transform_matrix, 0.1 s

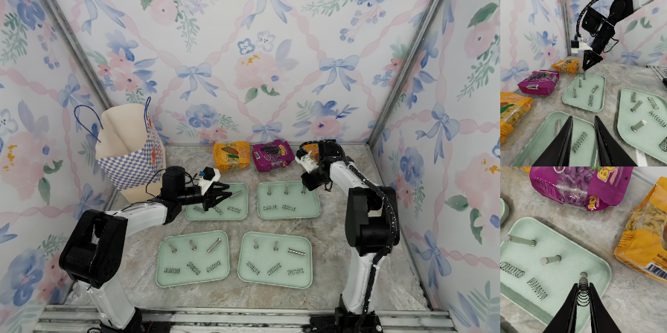R 481 -263 80, 42 26 -87, 52 -85 -1, 17. L 398 34 159, 28 -93 -25, -95 -30 2, 30. Camera -103 -56 878, 64 1 -76, -3 -100 -3
right matrix: 0.746 0.520 0.416 0.481 0.450 -0.854 0.262 -0.263 0.492 -0.008 -0.871 0.080; gripper: 0.017
left matrix: 0.095 -0.955 0.282 0.398 -0.234 -0.297 -0.926 0.034 0.968 0.022 -0.252 0.159; gripper: 0.030

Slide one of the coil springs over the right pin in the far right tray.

right matrix: 0.750 0.532 0.394 0.482 0.461 -0.846 0.266 -0.263 0.474 -0.017 -0.880 0.056; gripper: 0.000
left matrix: 0.095 -0.955 0.281 0.398 -0.234 -0.295 -0.926 0.034 0.968 0.022 -0.251 0.159; gripper: 0.031
